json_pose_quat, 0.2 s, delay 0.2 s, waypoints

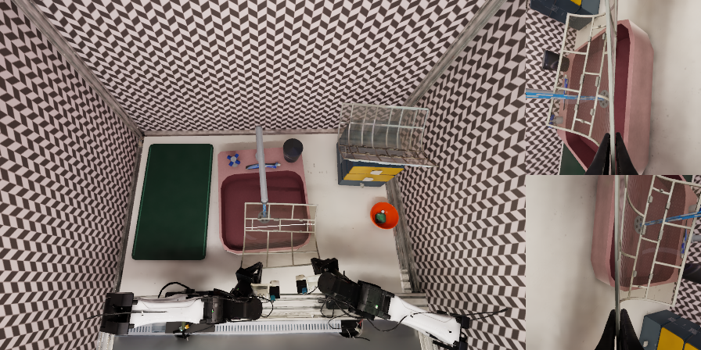R 128 -145 179, 53 39 -75, 77 15 62, 2. L 118 43 149, 70 -48 -52, -65 -13 -75, 5. Camera 89 27 1150, 35 0 -94, -1 -100 0
{"right": {"position": [0.128, -0.145, 0.179], "rotation": [0.103, 0.556, 0.753, 0.337], "gripper": 0.002}, "left": {"position": [0.118, 0.043, 0.149], "rotation": [0.115, -0.584, 0.649, -0.474], "gripper": 0.005}}

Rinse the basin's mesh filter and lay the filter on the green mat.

{"right": {"position": [0.140, -0.083, 0.181], "rotation": [0.099, 0.545, 0.759, 0.341], "gripper": 0.000}, "left": {"position": [0.112, 0.103, 0.154], "rotation": [0.134, -0.588, 0.637, -0.479], "gripper": 0.000}}
